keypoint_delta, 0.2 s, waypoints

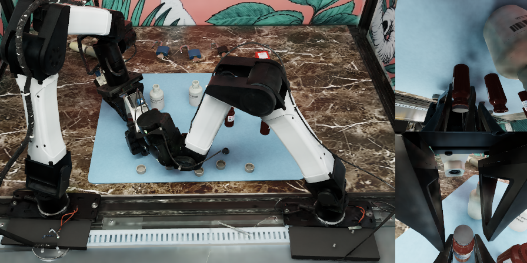R -162 818 821, -53 27 80, 83 -2 55, 25. L -165 788 827, 27 92 -28, 72 0 70, 39. Camera 862, 0 72 69, 100 0 0

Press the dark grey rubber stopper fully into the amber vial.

R500500500520500514480500486 L502474499502501501495499496
